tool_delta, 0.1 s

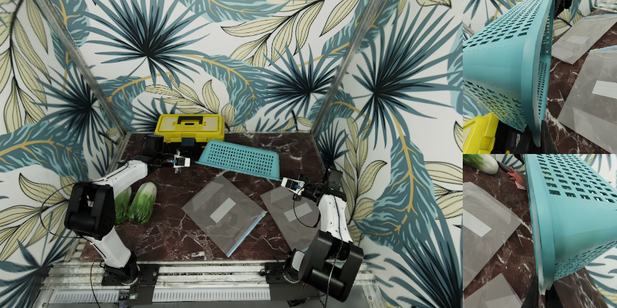R 208 688 407, -76 31 57, 33 -56 76, 9. L -137 683 490, 96 27 12, -6 58 -81, 9. Camera 883, 1 79 62, 100 -1 0

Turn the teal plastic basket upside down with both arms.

R489495502489501464495 L478508510506495538496
